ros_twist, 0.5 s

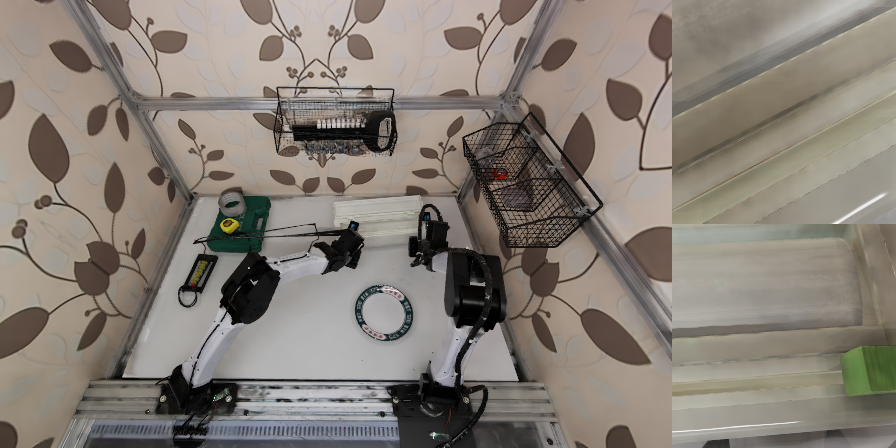R 482 -345 37, 74 2 -68, 2 -100 0, 41. L 453 -100 14, 62 -21 -76, -37 -93 -4, 28. Camera -111 -70 881, 62 1 -78, 1 -100 -1

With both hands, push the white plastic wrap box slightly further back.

right_twist: {linear: {x: 0.001, y: 0.004, z: 0.000}, angular: {x: 0.00, y: 0.00, z: 0.00}}
right_gripper: {position: 0.042}
left_twist: {linear: {x: 0.003, y: -0.002, z: 0.001}, angular: {x: -0.01, y: -0.01, z: 0.00}}
left_gripper: {position: 0.028}
